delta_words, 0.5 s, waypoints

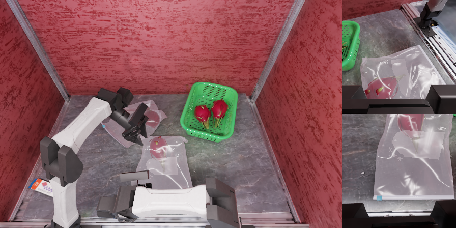R -91 787 199, 8 85 51, 99 -13 6, 37. L -113 702 439, 71 65 -27, -35 0 -94, 36. Camera 886, 1 77 64, 100 -1 0

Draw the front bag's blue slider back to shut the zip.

done
